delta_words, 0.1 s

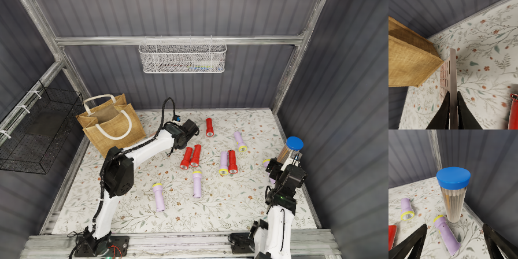R 384 714 391, 46 37 81, 87 -1 -49, 90. L -149 749 561, -46 65 61, 85 51 10, 10. Camera 872, -1 77 64, 100 1 0

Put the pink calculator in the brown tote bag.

R right 2 up 8 away 4 tipaway 3 tipright 1 open 1 L right 28 up 102 near 15 tipaway 15 cw 7 tipright 10 close 10
